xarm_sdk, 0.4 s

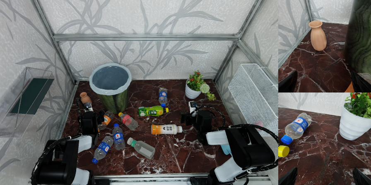R 393 -257 86, 90 11 -43, 15 -99 8, 91. L 373 346 110, 86 31 -41, 32 -95 -5, 91. Camera -109 60 886, 64 -1 -77, -1 -100 0
right.set_servo_cartesian([393.0, -256.5, 86.2, 170.0, -64.2, 17.7])
right.set_gripper_position(850)
left.set_servo_cartesian([372.7, 346.0, 109.7, -173.1, -65.4, 12.2])
left.set_gripper_position(850)

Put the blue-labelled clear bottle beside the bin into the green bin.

right.set_servo_cartesian([491.9, -209.3, 92.0, 178.7, -52.9, 2.9])
